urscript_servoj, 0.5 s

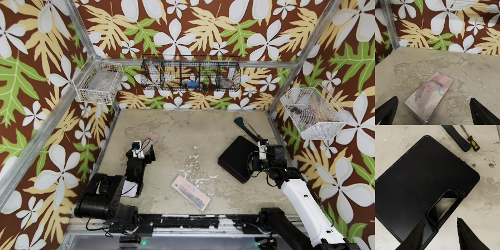R joints 1 52 38 -37 3 1, 265 -304 139, 62 -4 -78, -4 -100 2, 44. L joints -6 85 8 68 -10 -4, 346 296 120, 98 7 -17, 7 -100 4, 94. Camera -103 56 882, 63 0 -78, 1 -100 1
servoj([0.0213, 0.9142, 0.6642, -0.6378, 0.0507, 0.0255]) # right
rq_move(135) # right
servoj([-0.0980, 1.4795, 0.1345, 1.1814, -0.1694, -0.0706]) # left
rq_move(0) # left

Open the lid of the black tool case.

servoj([0.0138, 0.9173, 0.6926, -0.7156, 0.0262, 0.0234]) # right
rq_move(136) # right
